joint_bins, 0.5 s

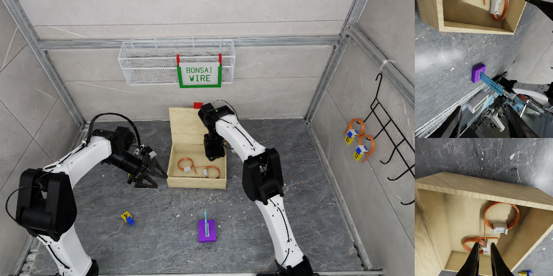R joints 26 139 134 -79 -4 109, 442 -76 103, 5 11 -99, -99 -12 -7, 17. L joints -12 104 81 -69 50 -16, 300 109 167, -17 -75 -64, 18 -66 73, 55. Camera -129 -58 885, 65 0 -76, -1 -100 -1

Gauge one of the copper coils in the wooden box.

128 130 131 126 127 127 43 133 135 123 117 135 145 150
